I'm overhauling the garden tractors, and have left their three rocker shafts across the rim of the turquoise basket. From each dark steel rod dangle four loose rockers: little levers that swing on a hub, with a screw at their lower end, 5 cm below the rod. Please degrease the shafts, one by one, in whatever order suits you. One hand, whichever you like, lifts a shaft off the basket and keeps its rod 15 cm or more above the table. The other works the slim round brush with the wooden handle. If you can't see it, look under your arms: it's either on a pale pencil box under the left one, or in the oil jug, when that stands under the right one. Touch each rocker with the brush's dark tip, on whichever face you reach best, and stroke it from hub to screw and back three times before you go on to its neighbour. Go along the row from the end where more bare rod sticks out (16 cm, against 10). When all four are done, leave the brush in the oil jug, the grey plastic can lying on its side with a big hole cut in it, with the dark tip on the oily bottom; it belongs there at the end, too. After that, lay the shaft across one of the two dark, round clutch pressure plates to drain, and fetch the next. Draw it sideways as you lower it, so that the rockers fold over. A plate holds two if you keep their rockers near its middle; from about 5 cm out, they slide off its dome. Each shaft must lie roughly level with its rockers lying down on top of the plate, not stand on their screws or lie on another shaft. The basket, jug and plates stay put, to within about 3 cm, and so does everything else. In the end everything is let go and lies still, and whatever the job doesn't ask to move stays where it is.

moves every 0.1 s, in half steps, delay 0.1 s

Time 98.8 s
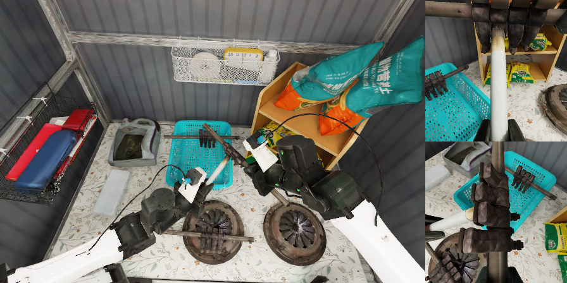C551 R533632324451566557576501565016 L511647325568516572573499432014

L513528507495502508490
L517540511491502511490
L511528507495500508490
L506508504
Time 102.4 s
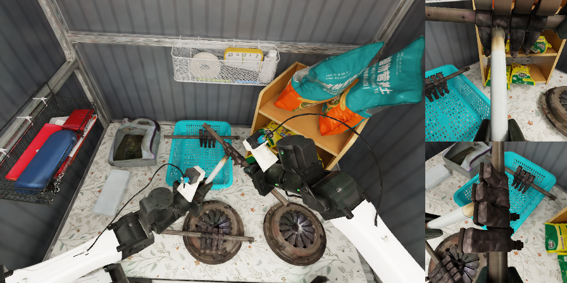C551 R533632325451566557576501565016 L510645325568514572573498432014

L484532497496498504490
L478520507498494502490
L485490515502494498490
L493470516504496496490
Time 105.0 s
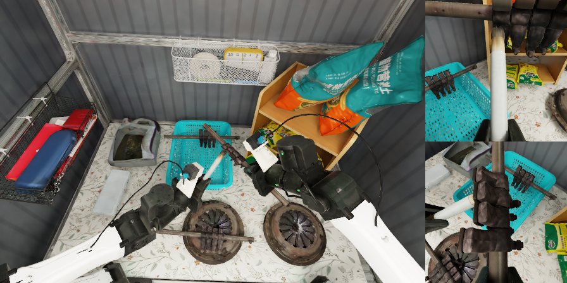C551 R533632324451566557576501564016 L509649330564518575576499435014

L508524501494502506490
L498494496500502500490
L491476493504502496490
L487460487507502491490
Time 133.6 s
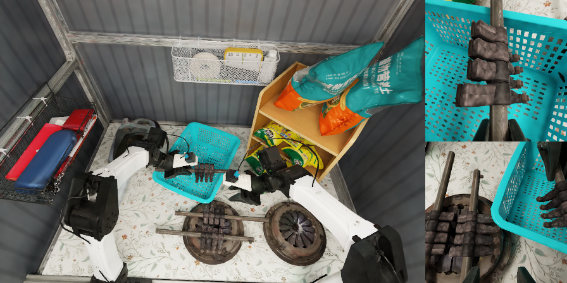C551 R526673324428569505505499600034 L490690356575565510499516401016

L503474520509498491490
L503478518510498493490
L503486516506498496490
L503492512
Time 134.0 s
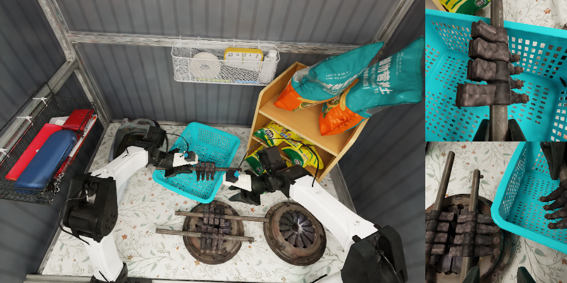C551 R526673324428569505505499600034 L491687357578562512499519402016

L501496508
L499496508
L500496506
L500498506
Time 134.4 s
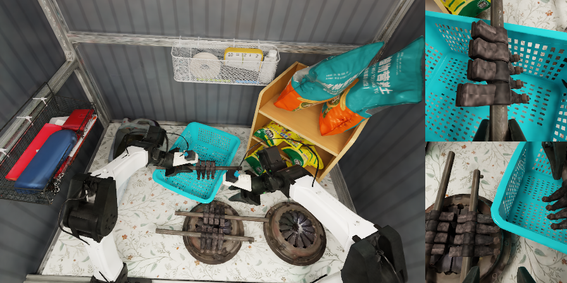C551 R526673324428569505505499600034 L491687357578561512500519402016

L498500504
L498504502
L498504500
L498504500
L498504500
L498504500
L498506500
L498504500
L498504500
R486502501502504498500 L498504500
R472504502502510494500 L498504500
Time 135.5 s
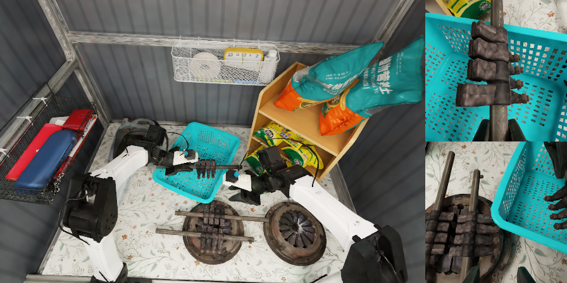C551 R526673325428569505506498600034 L491686358578561513500520402016

R446510506503520490500 L498504500
R424516507503528486500 L498504500
R437516510503528488500 L498504500
R437518520503536486506 L498504500
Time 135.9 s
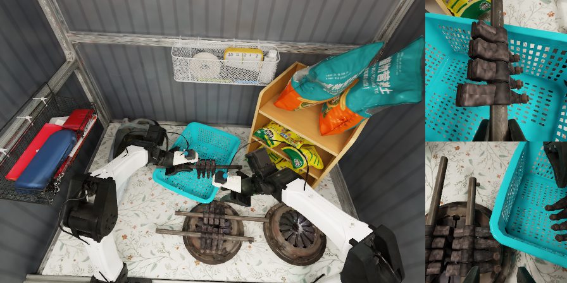C551 R515675323432572510511496599034 L491686358578561513500520402016

R434516528505542484506 L498504500
R442510528507538485500 L498504500
R439508524507534487500 L498504500
R452510525507536489500 L500504500
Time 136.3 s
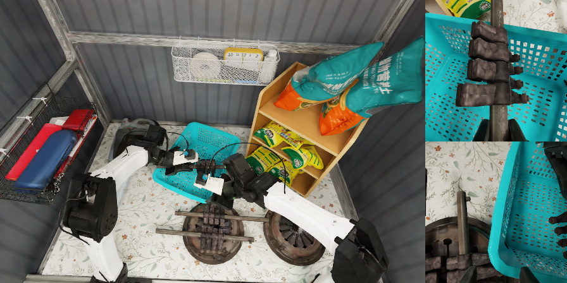C551 R504677324440577520524493597039 L491686358578561513500520402016

R452508525507534489500 L500504500
R465506516506526494500 L500504500
R473506516506520496500 L500504500
R481508515506518496500
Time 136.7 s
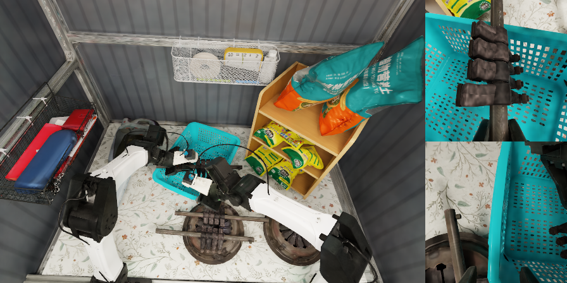C551 R498679326447580528534490594039 L491686358578561513500520402016

R477508514506514498500
R474508508506512498500
R476506508506510500500
R480502507506508500500
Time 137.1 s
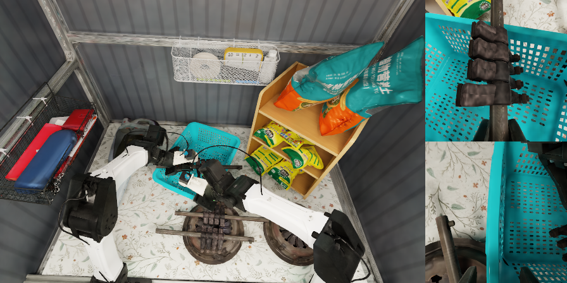C551 R495682327450581530538489592039 L491686358578561513500520402016

R480500507506508502500
R480502507504508502500
R478504505504506500500
R482502505504506500500
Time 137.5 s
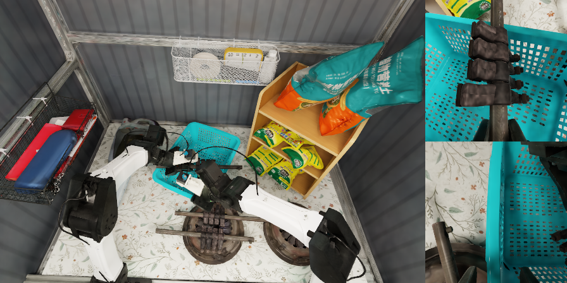C551 R493683327451581532539488591039 L491686358578561513500520402016

R486500503504504502500
R492496503504504502500
R492494503504504502500
R494496500
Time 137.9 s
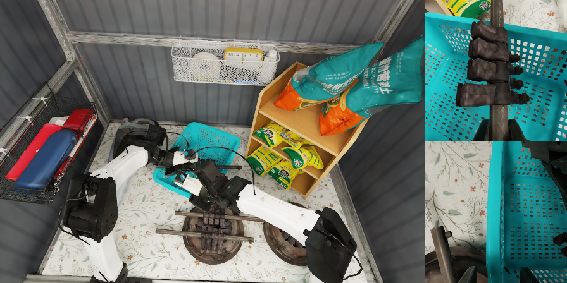C551 R492683328451581532540488591039 L491686358578561513500520402016

R492496501
R494496500
R496498500
hold
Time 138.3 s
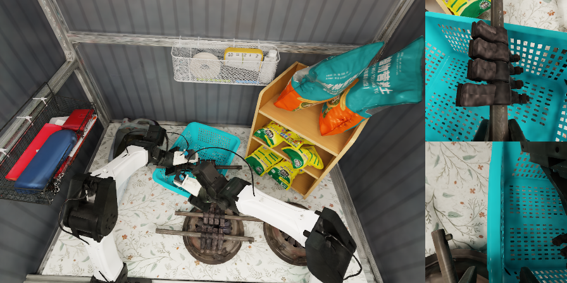C551 R492683328451580534541487590039 L491687358578562513500520402016

hold
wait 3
R500512498
R500524500
R502536500
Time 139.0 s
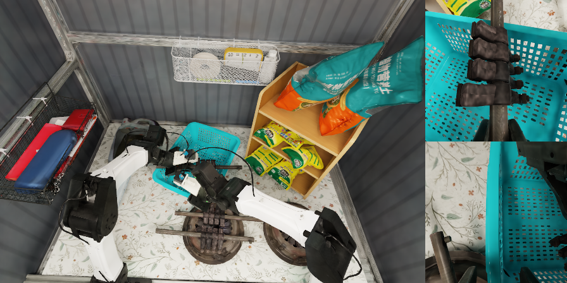C551 R491682328450579535542486590039 L491687358578562513500520402016

R504548498
R506550496
R504542498
R504530498
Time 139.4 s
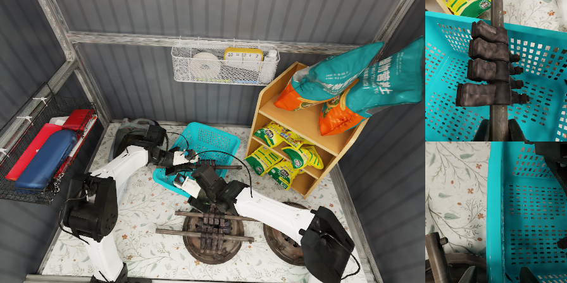C551 R491687328451580535542486590039 L491687358578562513500520402016

R504528500
R506530498
R506536498
R508538497
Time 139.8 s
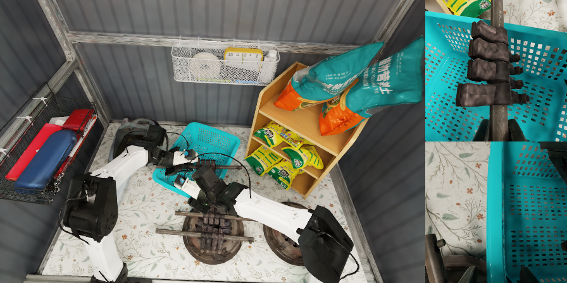C551 R491689328450579535542486590039 L491687358578562513500520402016

R506530498
R508524495
R508518497
R508518495
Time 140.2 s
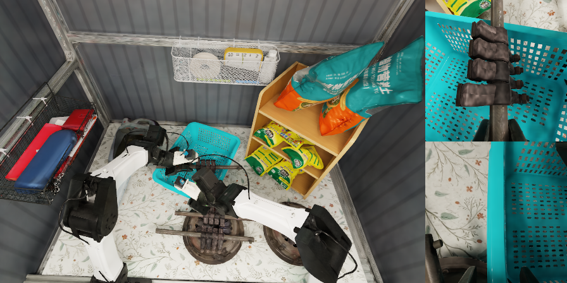C551 R491691328450579536542486590039 L491687358578562513500520402016

R508518495
R508518495
R508516495
R506512498
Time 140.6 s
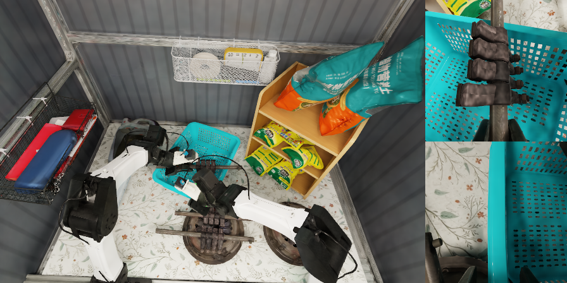C551 R491692328451580535542486590039 L491687358578562513500520402016

R504508500
hold
hold
hold
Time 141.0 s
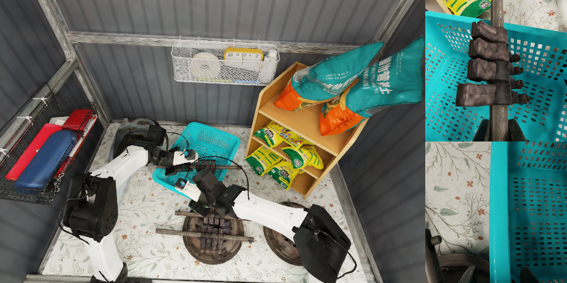C551 R492693328451580534542487590039 L491687358578562513500520402016

hold
R500500500500498500495
R500500500500498500495
R498500498500498500490
R498500498500500500490
R500500500500500500490
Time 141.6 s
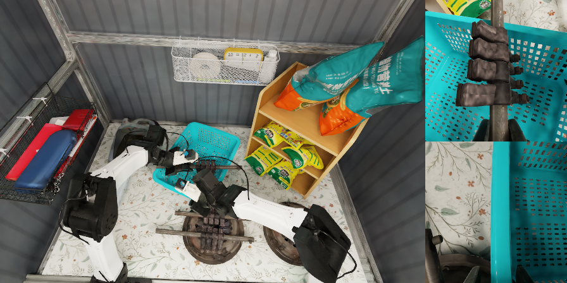C551 R492693328451580534541486590027 L491687358578562513500520402016

R502500500500500500490
R500500498500500500490
R500500494498500500490
R497502492498498498492
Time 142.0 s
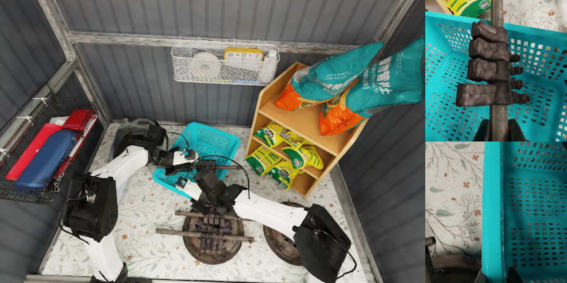C551 R492693329451580536542485590016 L491687358578562513500520402016

R499502492498498498495
R499502492498498500495
R504502498498496500505
R508502501498494500500
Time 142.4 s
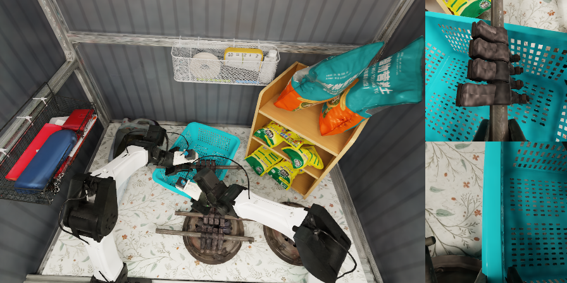C551 R492693329451580536541485590016 L491687358578562513500520402016

R519502509498486500500
R529502514496480500500
R543502513496474500500
R553502511496472500500
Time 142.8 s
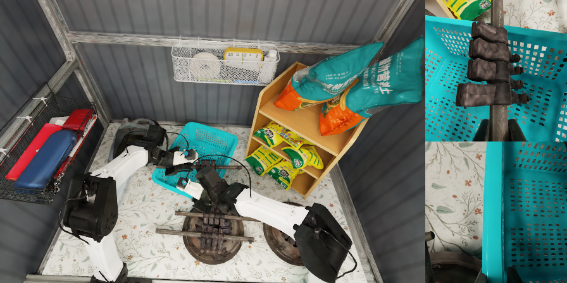C551 R494693331448579532534485593016 L491687358578562513500520402016

R559502506496470498500
R560502504496470498500
R559502506494470496500
R554500504494472496500
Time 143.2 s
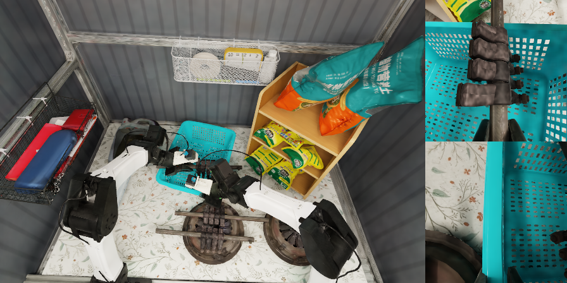C551 R501693334444579525522485596016 L491687358578562513500520402016

R542500499494478496500
R536500500494480496500
R530500500494484496500
R528500502492484499500
